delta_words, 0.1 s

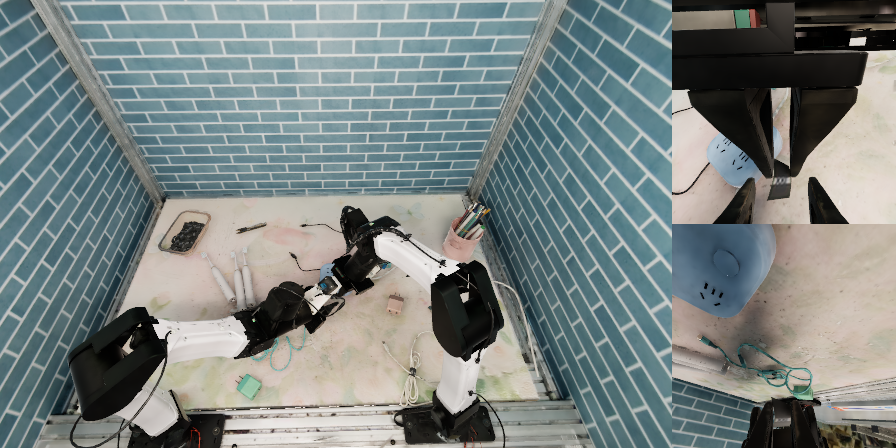R 4 768 418, -46 87 -15, 58 17 -80, 13. L -16 770 402, 66 47 59, 58 19 -80, 38. Camera 881, 0 76 65, 100 0 0

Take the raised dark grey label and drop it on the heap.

R close 13 L up 1 near 1 tipaway 0 close 1
